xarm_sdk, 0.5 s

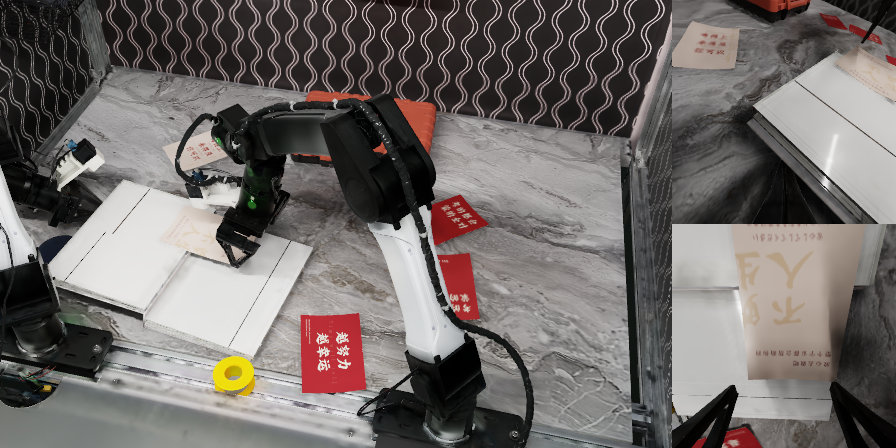R 234 56 65, -2 23 -97, 99 -10 -4, 93. L 284 346 24, 35 -75 -56, -82 -54 20, 0. Camera -569 -286 938, 70 17 -70, 23 -97 0
right.set_servo_cartesian([234.5, 55.7, 65.0, -177.6, -13.1, 83.5])
right.set_gripper_position(841)
left.set_servo_cartesian([284.4, 345.7, 23.9, 160.3, -53.2, -40.6])
left.set_gripper_position(0)

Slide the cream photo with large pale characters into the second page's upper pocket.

right.set_servo_cartesian([237.3, 40.8, 70.6, -179.4, -14.2, 82.9])
right.set_gripper_position(850)
left.set_servo_cartesian([284.3, 345.6, 23.9, 160.3, -53.2, -40.6])
